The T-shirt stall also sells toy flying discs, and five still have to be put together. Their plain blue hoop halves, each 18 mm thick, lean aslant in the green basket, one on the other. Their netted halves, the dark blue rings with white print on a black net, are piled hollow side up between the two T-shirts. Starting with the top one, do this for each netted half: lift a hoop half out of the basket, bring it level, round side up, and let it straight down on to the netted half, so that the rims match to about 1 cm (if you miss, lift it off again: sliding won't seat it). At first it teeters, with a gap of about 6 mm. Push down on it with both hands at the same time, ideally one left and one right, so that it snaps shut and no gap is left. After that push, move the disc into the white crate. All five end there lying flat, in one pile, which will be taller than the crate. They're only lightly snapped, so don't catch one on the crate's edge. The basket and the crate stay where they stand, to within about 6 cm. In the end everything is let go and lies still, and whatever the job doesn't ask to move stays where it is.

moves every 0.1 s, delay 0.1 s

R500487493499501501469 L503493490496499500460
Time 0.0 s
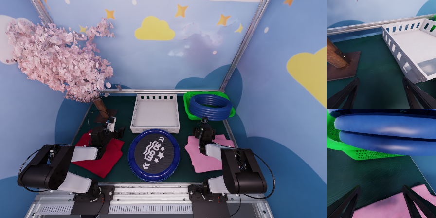C550 R579686359530557577596482476091 L430682361520539590597505476092

R501474485499503501469 L506486480492498499460
R505448483497506503483 L512473463486497498460
R509429485496510504500 L514467451481495497460
R514421492493514505500 L517470442473493497466
R518425491488516506500 L517476438466492498485
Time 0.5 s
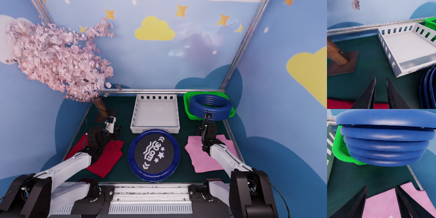C550 R580668357531556577595485473061 L436670351522544587597501475018

R524438494483519508500 L518485434461490499500
R529445497480521509500 L517491430458489501500
R537464514478523510500 L518491429459487502500
R542480527477524510500 L518486431460486502500
R545501538478524510500 L518484435462485503500
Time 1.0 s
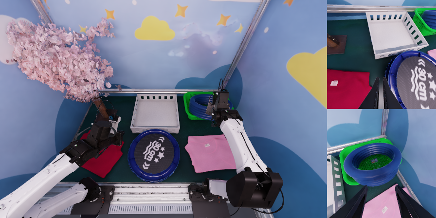C550 R590636367540566563588491454061 L453654330524572565597487478010

R544514542480523510500 L517481437464484503500
R536516533484519509500 L511484446470485503500
R530512525487516507500 L505486454475486504500
R517507505490511504500 L494494468483489504500
R507503493493507503500 L490498479489492503500
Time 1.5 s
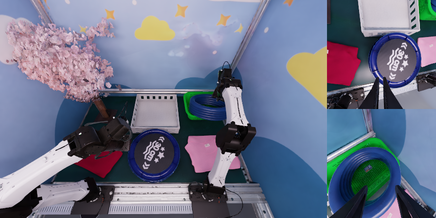C550 R605639390544580541577490437061 L465645312519590539598482493010

R501505484493505502500 L489501487493495503500
R501501488496504501500 L493499492496497502500
R502498493498503500500 L495497494
R503499496 L497496496
R503500498 L498497497
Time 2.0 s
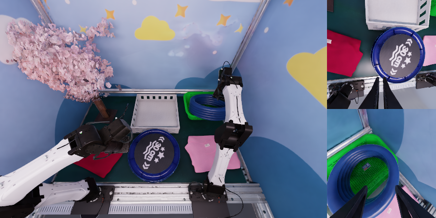C550 R606640387543583535575488434061 L463645308515593533599484500010

R503501499 L499498498
R503503499
R502501500
hold
hold
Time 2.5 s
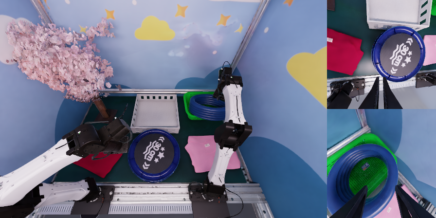C550 R606640387544583533574487433061 L462645308514594532599485501010

hold
hold
R512505502498494499500
R524511504495489499500
R537519507491482498500
R543527510488476499500
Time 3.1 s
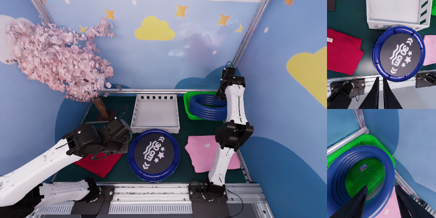C550 R612641386545583532575485435061 L462645308514594532599485501010

R533531515490477499500
R520529517493480500500
R508525516497484500500
R501525517500488501500
R501525515501491501500
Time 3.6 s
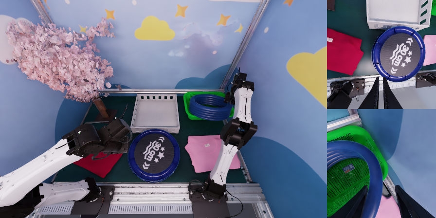C550 R627652388541587529584477450061 L462645308514594532599485501010

R501519514502493501500
R501510513503495500500
R501506511504496500500
R499507508502496501500
R497507505501496502500
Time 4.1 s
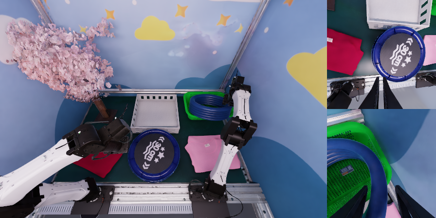C550 R628659391540586531585477453061 L462645308514594532599485501010

R497503505501496501500
R496503504501496501500
R496503504501496501500
R496503503500497502500
R496501503500497501500
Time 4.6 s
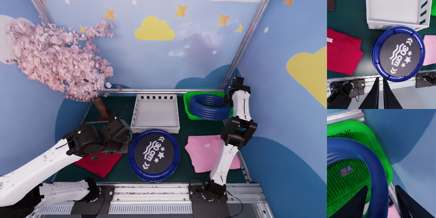C550 R628660392539587531586478454061 L462645308514594532599485501010

R497499502
R498498502
R499498501
hold
hold
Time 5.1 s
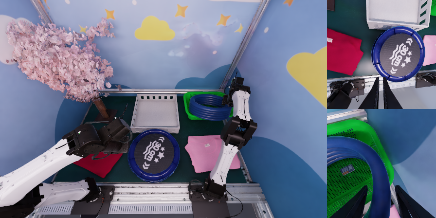C550 R627660392538587532587478456061 L462645308514594532599485501010

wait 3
R500499500501500500460
R500499500501500500460
R500499500501500500474
R500500498499500500480
R500486498502500500480
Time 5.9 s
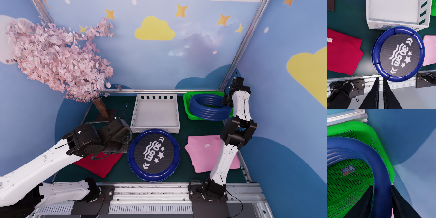C550 R627660393537587533587479456038 L462645308514594532599485501010

R499471497505500500480
R492452491511499501490
R484435485517497501490
R469433473522494502490
R459434467526492502490
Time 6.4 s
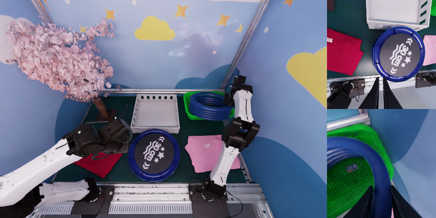C550 R624653389535586537588482457038 L462645308514594532599485501010

R450451466527490502490
R447466471526489501490
R443482473523488501490
R440488473520488501490
R442491468517489502490
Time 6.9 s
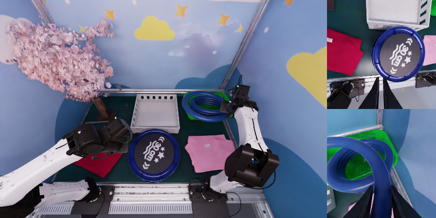C550 R604643368528577558593493465038 L462645308514594532599485501010

R445491463514490502490
R446494459512491502490
R446499457509492502490
R446505454507493502490
R449508452505494503490
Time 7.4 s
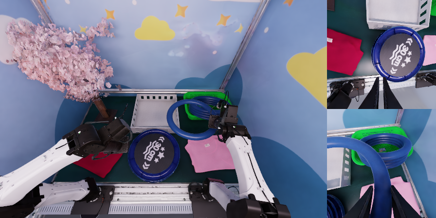C550 R580645349516570569598496481038 L462645308514594532599485501010

R451511449503495503490
R453514448501497502490
R453518451500499502490
R456521455499501502490
R461524463499505501490
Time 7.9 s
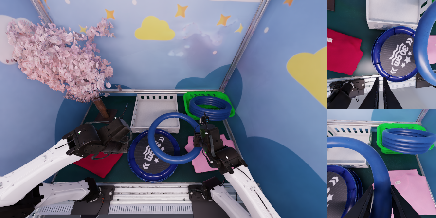C550 R554650328501568574600497502038 L462645308514594532599485501010

R464524470501508501490
R465525480502510501490
R465525487504511502490
R469520494505511504490
R470516498506510505490
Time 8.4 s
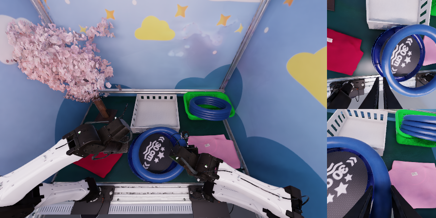C550 R534662315499571570599492509038 L462645308514594532599485501010

R482505503507509507490
R491498506507508507490
R499493506506507506490
R502493505505506504490
R502494504505505502490
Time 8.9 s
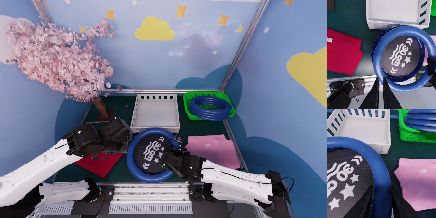C550 R527666314500570572600495505038 L462645308514594532599485501010

R502495504504504502490
R502496503504503501490
R501497502
R501498501
hold
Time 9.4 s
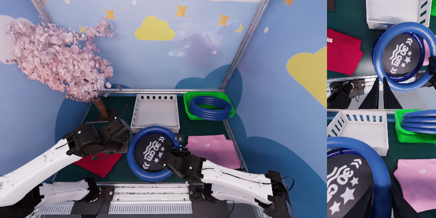C550 R528665316502567574600497500038 L462645308514594532599485501010

hold
hold
hold
R498509502499500501490 L500510502
R496517504499500503490 L499519505499500501500
R496524504 L498530507498500503500
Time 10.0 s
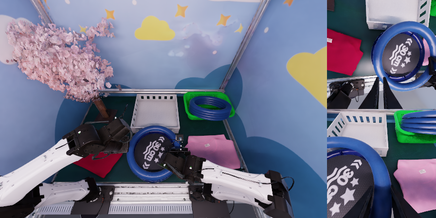C550 R528665316502566575600498500038 L463645308515593533599484501010

R496526503 L497536508498501504500
R495520502 L497537510498500503500
R495514502 L498537511498500503500
R495509502 L499536511498501503500
R496507501 L499535510498501503500
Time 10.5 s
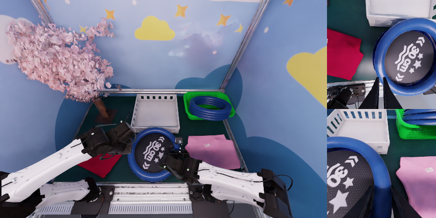C550 R528673316501566575600499499038 L462658310510595530599489500010

R498506501498499500523 L499525507
R499506500498499500523 L499515504
R500506500498499499518 L499507503
R501506499497499498500 L497506501
R502507499497499497500 L495507499
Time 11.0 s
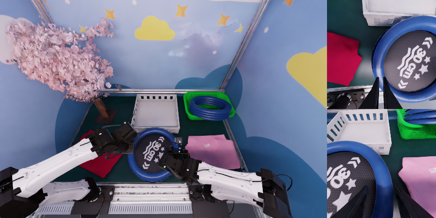C550 R526673317499565576600502499060 L463664313509595530600490499010

R502506498497499497500 L495507498
R502505498497498498500 L497505498
R501504498498498498500 L499501499
R502502498
R500500499
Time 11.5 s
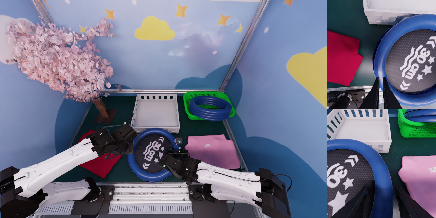C550 R527675317500567574600500500060 L462665312508595528600491500010

hold
hold
hold
R501486496492500499500 L499501501
R503473493485499497500 L499502502
R501467494476500499500 L500504502
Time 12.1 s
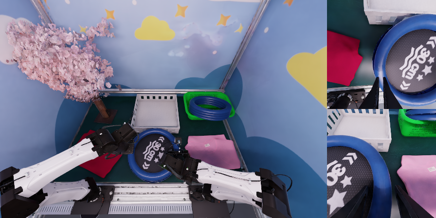C550 R527674316501570572600498501060 L461665313508596528600491500010

R501471495470499499500 L500506501
R504492493465498497460 L501508501
R504506488463496496460 L501509501
R501514486469495497467 L501511501
R498515486476494499488 L502512501
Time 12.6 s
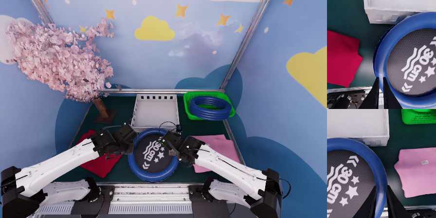C550 R528665318503590544600498497018 L461668313508596528600492500010

R497514489486495500494 L502513501
R496513493492497501500 L502513502
R496514497497498502500 L503514502
R497518499 L503515502
R497516500 L503512502
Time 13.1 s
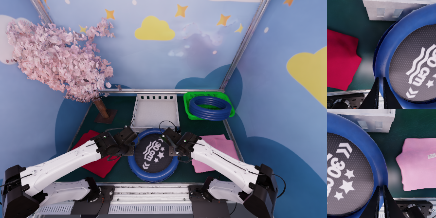C550 R528671314503595530600496502010 L461673313507596528600492500010

R497511502 L502510502
R497507502 L502508501
R499505501 L502508500
R499505501 L501508500
R499505501 L501508500
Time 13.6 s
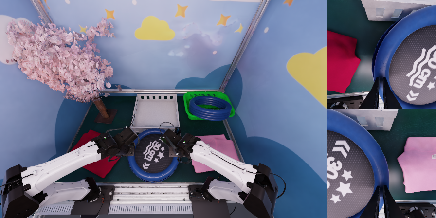C550 R528673314502595530600497502010 L461674313509595529600491500010

R499505501 L501508500
R499505501 L501508499
R499505501 L501508499
R499505500 L500508499
R499490501 L501504499497500498540
R499475501 L501500500494501496540
R510454511500503499500 L502495500491502495530
R521438521501506498500 L503489500490503494509
R541443534502510496500 L505494499493503495505
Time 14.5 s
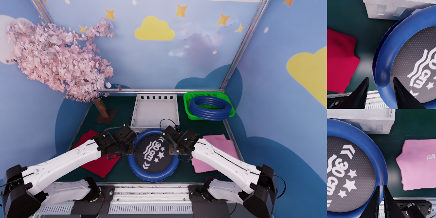C550 R528665317501595531600499500010 L460674314511596524599488502055

R555457538501512492500 L505503498496503496500
R563469540500512490540 L504513497497503498500
R562472543501511490540 L502519498
R561471547503510491533 L502516500499501500460
R561472550504510491512 L503511501500501499460
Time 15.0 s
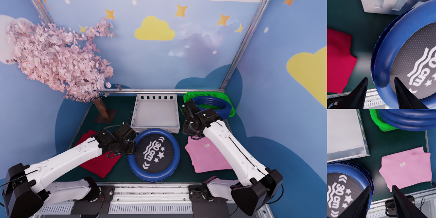C550 R550649335513594532597494478051 L461677313515597518599484500049

R561476553504510491506 L503505502501500499479
R562480554504510491500 L503505502501500499482
R562486555504510492500 L503505502501500499482
R563488557505511492500 L503505502501500499482
R563491559506511492500 L503492502
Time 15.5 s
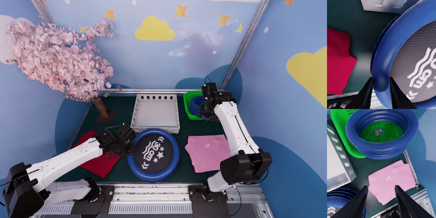C550 R576643356526591531591488460059 L461678313515597518599484500036

R563493561507511492500 L503479502
R563494560507511492500 L503464512501496499490
R563494559507511492500 L504451524501493499490
R554494550506510493500 L505461548502485498490
R545496539504509494500 L503479561501478499490
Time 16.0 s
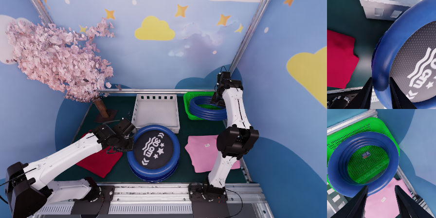C550 R601642380538587532582485444059 L462668318515597519599484504036

R526497519501506496500 L501496568500474500490
R512498506499503497500 L504499572500472500490
R503500497498501498500 L509494576503472499490
R502498498 L512490578505471498490
R502497500 L513490575505472498490
